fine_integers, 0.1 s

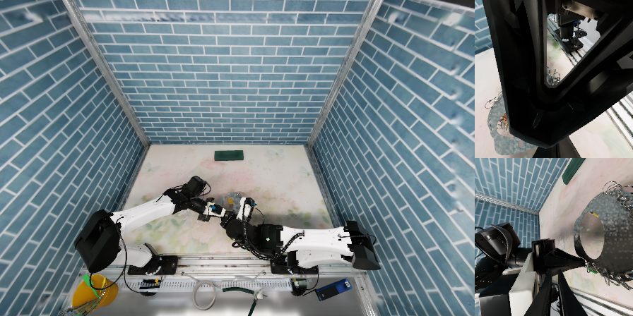R 153 -2 207, 70 56 -44, -10 -53 -84, 10. L 167 12 137, -17 -78 -60, -92 34 -18, 1. Camera -131 -50 894, 65 -1 -76, -1 -100 1
15334,-211,20684,-20402,5569,-7847,1008,16747,1238,13688,12628,-19839,8383,134

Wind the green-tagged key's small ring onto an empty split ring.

14993,-2145,18289,-21600,5301,-8334,1036,16763,1248,13674,12630,-19855,8389,0
